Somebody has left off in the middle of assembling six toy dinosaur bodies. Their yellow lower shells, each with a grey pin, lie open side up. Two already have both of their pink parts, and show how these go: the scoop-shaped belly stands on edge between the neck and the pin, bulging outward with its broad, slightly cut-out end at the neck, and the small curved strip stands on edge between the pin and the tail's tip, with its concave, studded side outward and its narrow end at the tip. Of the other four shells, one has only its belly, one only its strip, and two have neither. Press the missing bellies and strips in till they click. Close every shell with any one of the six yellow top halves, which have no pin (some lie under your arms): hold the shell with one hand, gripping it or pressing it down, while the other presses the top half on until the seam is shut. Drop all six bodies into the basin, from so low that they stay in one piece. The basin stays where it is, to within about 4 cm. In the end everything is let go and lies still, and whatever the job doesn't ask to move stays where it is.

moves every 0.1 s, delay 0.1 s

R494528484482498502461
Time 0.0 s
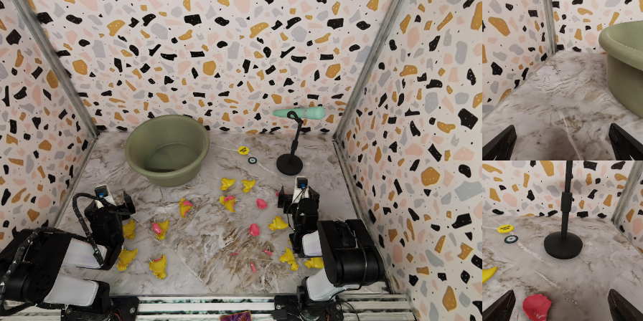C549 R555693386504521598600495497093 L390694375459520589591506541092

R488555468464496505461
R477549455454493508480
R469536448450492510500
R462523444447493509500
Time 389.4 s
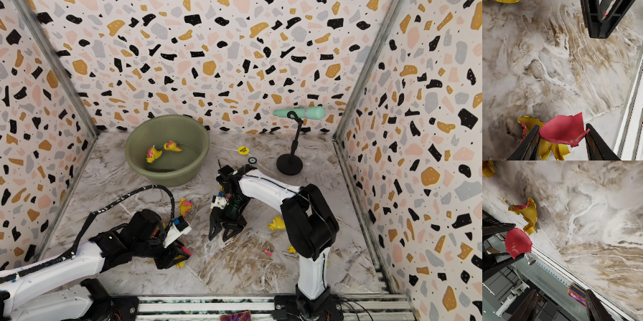C549 R487697336455580459583554513048 L461704329563575518551476418044

R587518514523532468500 L472500498487500548490
R588519515524534468500 L471501497488502549490
R587518515524536469500 L472505495490503542490
R588516515525537471500 L475506495492503535490
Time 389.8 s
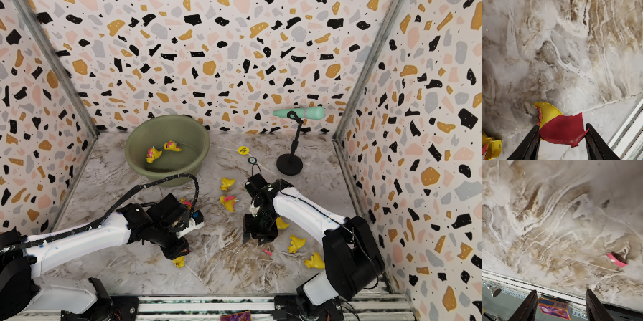C549 R515701336474596489596526494048 L459703331528596509557491418044

R583515513523537474500 L476505493494502524490
R578514511522535476500 L478503492495501516490
R560511508517527481500 L482499493496500510490
R545507507512520485500 L486498494497500507490
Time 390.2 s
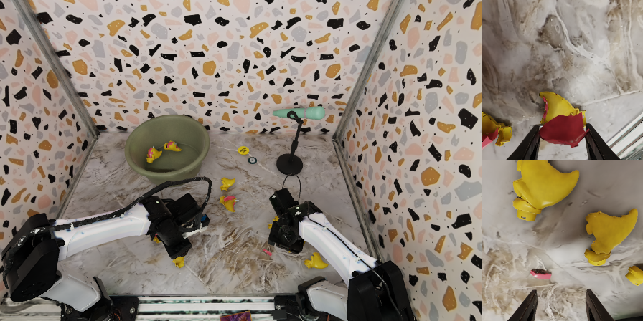C549 R540707336497599514593508464048 L456706331509599504555499417044

R526502509508512490500 L489497495497500506490
R515500509506508493500 L491497495497500506490
R508500508504505495500 L491497495497499505490
R506500507503504496500 L491497496498499505490
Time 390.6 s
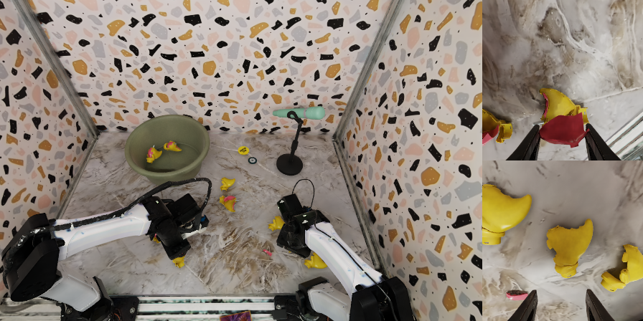C549 R547708336507598520589503454048 L455706331507600504555499417044

R505500506503503497500 L492497497498499504490
R504500506502502497500 L494498497498500503490
R504500505502502497500 L496499498
R502500503 L498500498
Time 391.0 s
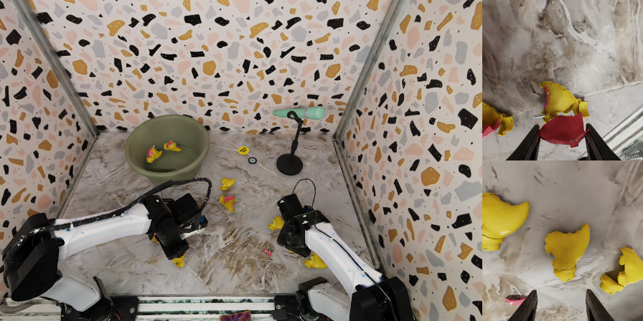C549 R548708337510597522588502452048 L453705330504600502555500417044

R501500502
hold
hold
hold
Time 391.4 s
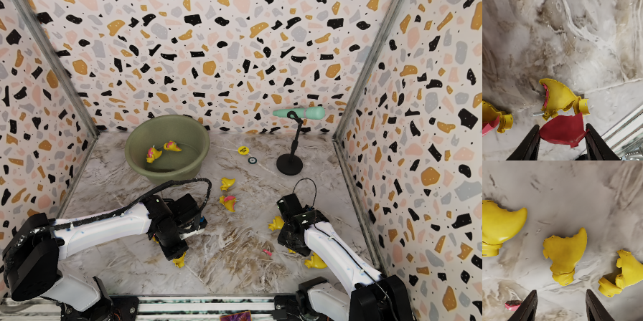C549 R549708338512597523587501451048 L453705329503600501555499417044

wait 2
R498504503501496501500 L502500502502494498490
R497507506503492502500 L503500502502489497490
R499516503502492502500 L501501501503486496490
R500522500501492502500 L498502499503485496490
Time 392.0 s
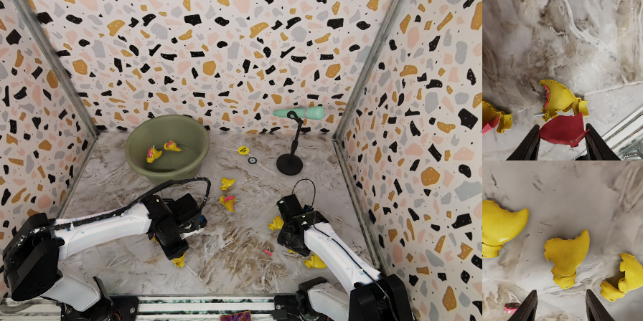C549 R549710339511596524588502453048 L453705330504600502559499419044

R500521499500494502500 L495505497502488497490
R498518500500496502500 L493506497502491498490
R497512502500497502500 L494507497501494500490
R497508501500498502500 L494508497500496501490
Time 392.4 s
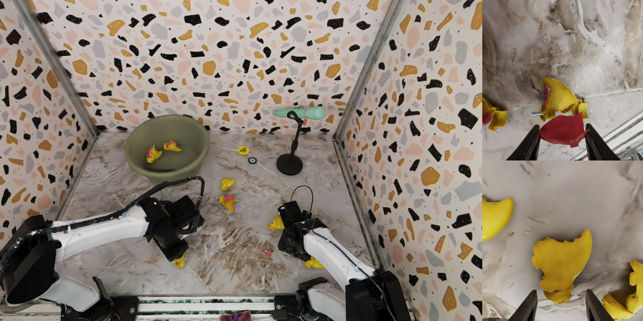C549 R550716337511597523590500456048 L453706329505600503566499425044

R497504502500498502500 L494507498500497501490
R497502501500498502500 L494508497499497501490
R497502500499498502500 L494507497499497501490
R498501499499498502500 L495506498499497501490
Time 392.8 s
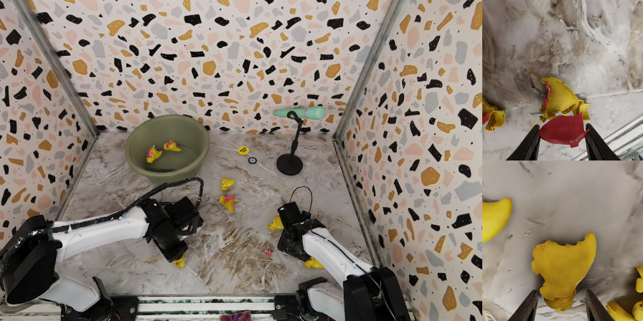C549 R550718338511597524590501456048 L452707329504600503566499425044

R498501499499498502500 L495506498
R498501499 L495506498
R498501499 L496505499
L498502500
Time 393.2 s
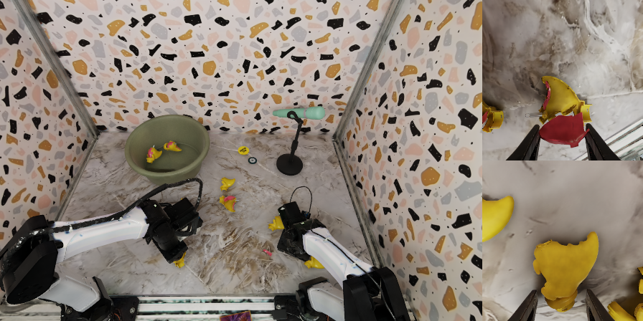C549 R550718337509597523590501457048 L451708328504600503567499426044

hold
hold
hold
hold
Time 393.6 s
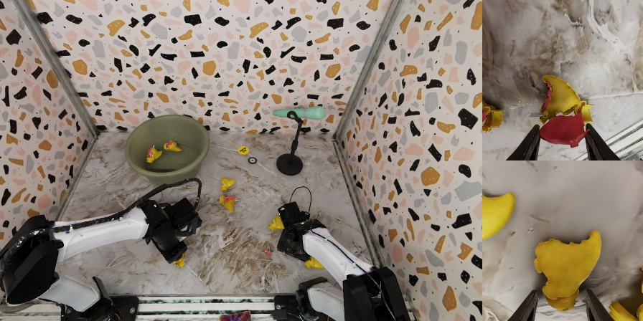C549 R549718337509597523591502458048 L451709329504600503568499427044

hold
L499501500
L499502500
L498504500500501501490
L498506500499501502490
L498508501499501503490
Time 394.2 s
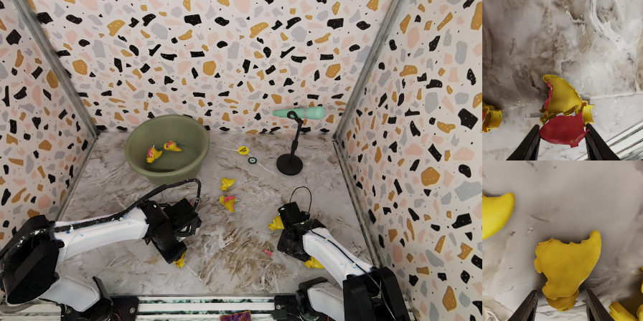C549 R549718337509597523591502458048 L451709328504600503569499427044

L497509501499501504490
L497509502499501503490
L497509501
L497510500
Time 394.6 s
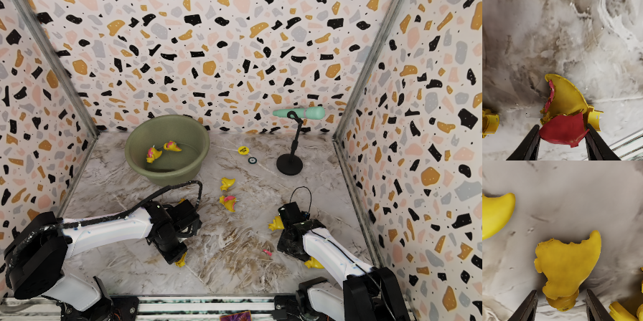C549 R549718337509597523591502458048 L450712329501600501569500428044

L496510499499501502490
L496510499
L496509498
L495508498
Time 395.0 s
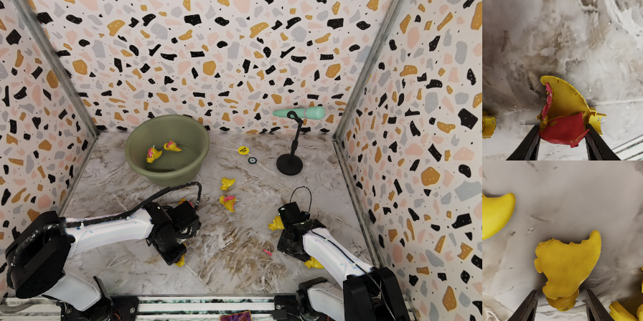C549 R549718337509597523591502458048 L449714328500600501569500428044

L495508497499501502490
L495508497499501503490
L495508497499501503490
L495508497499501503490
L495508497499501502490
L495508497499501502490
L495508497499502503490
L495508497498501503490
L495508497498501503490
L495508497499501503490
L495508497498501503490
L495508497498501503490
L495506497499501502490
L495503496
L497497498500500500490
L499492499502500498490
L501489501503500497490
L502487501503500496490
L502489501503500497490
L502492501
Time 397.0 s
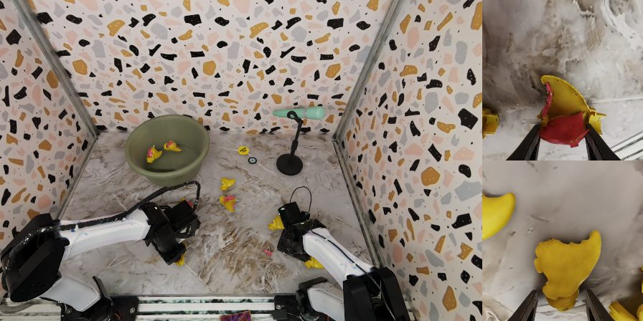C549 R549718337509597523591502458048 L450712329502600503569500428044

L501494500
L501495500
L501495500
L501495500
L501495500
L501496500
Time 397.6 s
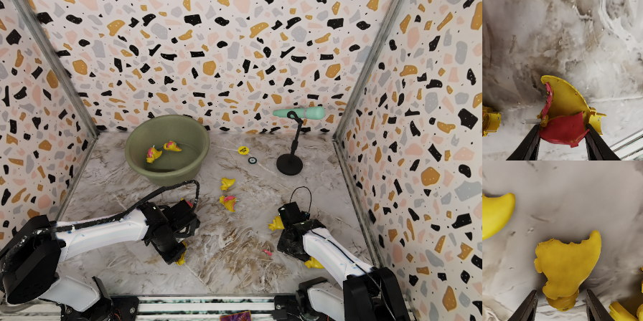C549 R549718337509597523591502458048 L450711329504600504570500428044

L501497500
hold
L501498501
L502498501
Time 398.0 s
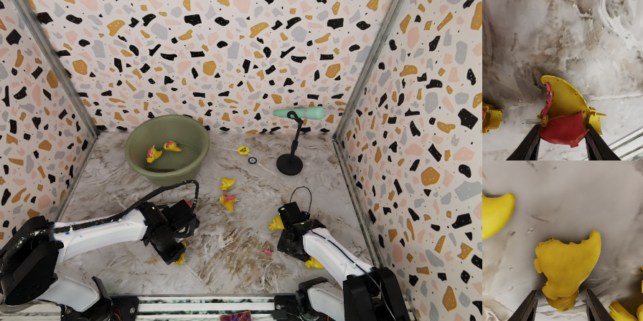C549 R549718337509597523591502458048 L449711328503600504570500428044

L502499501
L502499502
L501499502
L502499502
L502499501
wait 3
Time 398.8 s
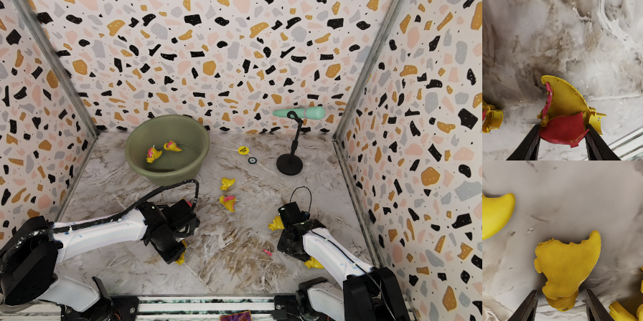C549 R549718337509597523591502458048 L450710329504600504570500428044

hold
L500505500498500502490
L499510500497500504490
L499510500497500504514
L498510499497500504507
L499506499498500502506
L499504499
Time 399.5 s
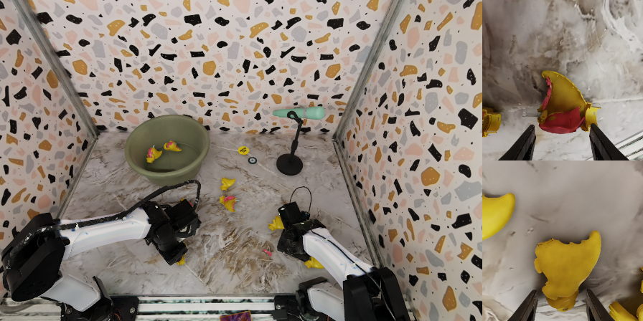C549 R549718337509597523591502458048 L450712329502600502570501428052

L499504499
L499504499
L499504499
L498502498
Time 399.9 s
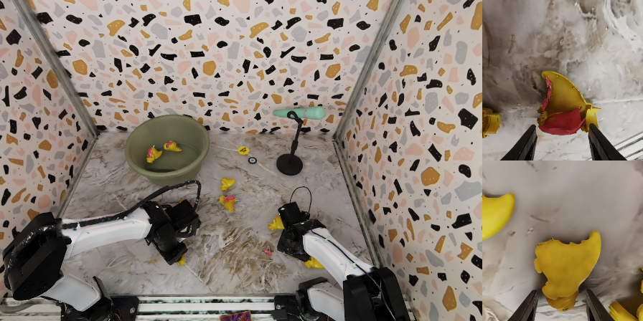C549 R549718337509597523591502458048 L450712329501600502570501428051

L497499497498500502500
L498494497498500502507
L498490496498500502507
L500486497498499501505
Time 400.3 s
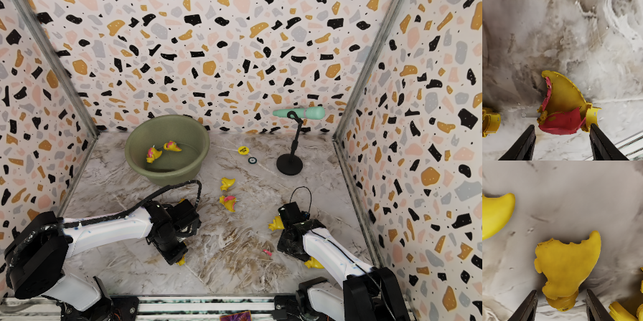C549 R549718337509597523591502458048 L450711329500600501570501428055

L502483496498498500500
L507481499498492495500
L512479502499487490500
L508484502498475483500
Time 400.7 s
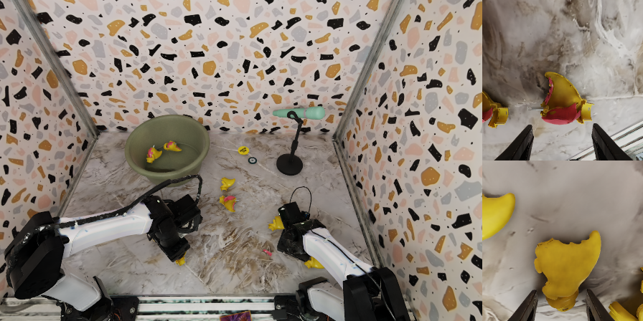C549 R549718337509597523591502458048 L452707330502600502572500430058

L504487503497465477500
L497493504495456471466
L494500502493452469466
L496502503491451465482
